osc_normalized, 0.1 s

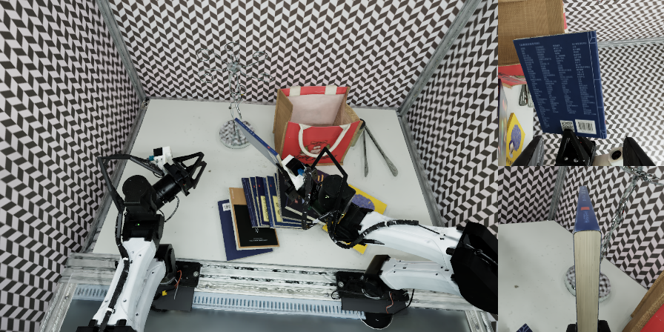R 258 -20 235, 74 67 -6, 65 -69 32, 9. L 242 201 260, 75 -66 6, -9 -1 100, 46. Camera -170 45 867, 55 3 -83, 6 -100 0

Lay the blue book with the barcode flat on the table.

[0.034, 0.083, -0.026, -0.238, -0.229, 0.044, 1.00, 0.017, -0.007, 0.035, 0.008, -0.030, 0.009, 0.02]
